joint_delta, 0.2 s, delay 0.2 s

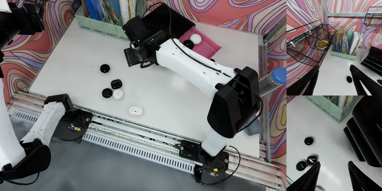R joints 56 106 89 -41 10 15, 294 68 159, 46 34 -82, 61 -80 1, 64. L joints 26 35 68 -50 11 3, 198 362 387, 93 23 -27, 24 -97 0, 72. Camera -96 -66 696, 38 10 -92, 28 -96 0

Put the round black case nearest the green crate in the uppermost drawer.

R546584571545519517506
